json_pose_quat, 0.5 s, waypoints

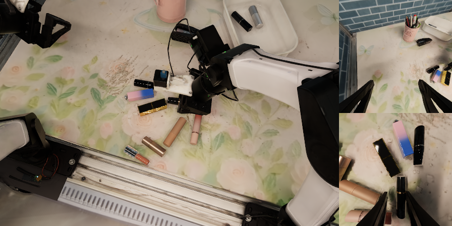R 226 3 25, -7 44 -89, 99 15 0, 39. L 268 336 187, 73 -27 -63, -34 -94 1, 92. Camera -94 -62 694, 39 12 -91, 30 -96 0
{"right": {"position": [0.226, 0.003, 0.025], "rotation": [0.175, -0.633, -0.740, -0.150], "gripper": 0.039}, "left": {"position": [0.268, 0.336, 0.187], "rotation": [0.080, 0.890, -0.155, 0.422], "gripper": 0.092}}

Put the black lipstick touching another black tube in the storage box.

{"right": {"position": [0.230, 0.002, 0.009], "rotation": [0.168, -0.644, -0.732, -0.144]}, "left": {"rotation": [0.081, 0.890, -0.154, 0.422]}}
